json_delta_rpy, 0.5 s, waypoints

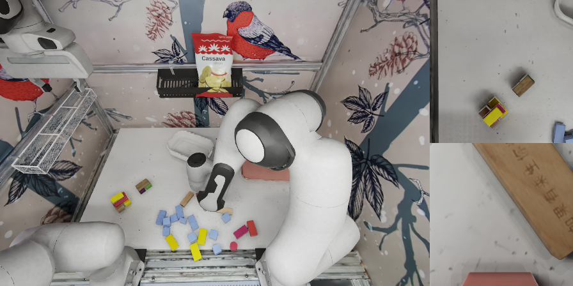R 286 6 28, 0 0 -100, 93 35 0, 44. L 339 353 578, -3 0 -100, -1 -100 0, 78. Camera -120 -58 881, 65 0 -76, -1 -100 0

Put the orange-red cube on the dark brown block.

{"right": {"position": {"x": 0.0, "y": 1.4, "z": -3.6}, "rotation": {"roll": 0.3, "pitch": 0.0, "yaw": 0.0}, "grip": 0.60}, "left": {"position": {"x": -0.2, "y": 0.0, "z": 0.0}}}
